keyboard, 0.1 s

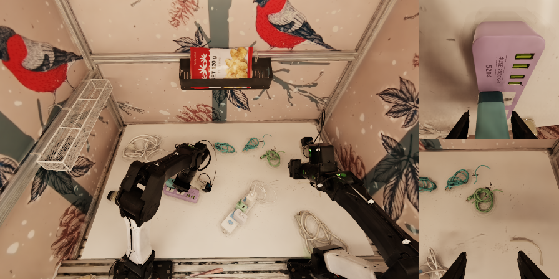R 338 691 448, -1 72 70, 100 0 2, 58. L -128 821 433, -31 95 6, -28 -4 -96, 45. Camera 882, -1 77 64, 100 1 0

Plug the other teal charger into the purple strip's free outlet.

R> x1 L> a1 r18
